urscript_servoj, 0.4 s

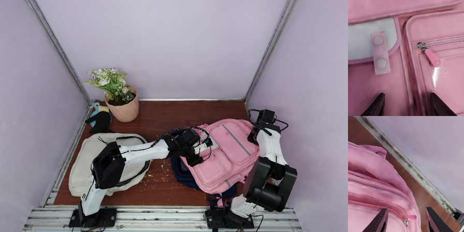R joints -23 88 68 -44 18 13, 313 -498 146, 25 -45 -86, -69 -71 17, 48. L joints -60 123 97 -27 7 12, 264 -185 100, 19 -59 -79, -96 -28 -1, 56. Camera -120 -71 876, 64 2 -77, 1 -100 -1
servoj([-0.3997, 1.5403, 1.1890, -0.7695, 0.3209, 0.2325]) # right
rq_move(114) # right
servoj([-1.0466, 2.1546, 1.6999, -0.4628, 0.1302, 0.2067]) # left
rq_move(88) # left

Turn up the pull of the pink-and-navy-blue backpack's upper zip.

servoj([-0.3668, 1.8356, 1.6061, -1.3079, 0.4240, 0.4565]) # right
rq_move(112) # right
servoj([-1.0433, 2.1732, 1.6809, -0.5206, 0.1347, 0.2067]) # left
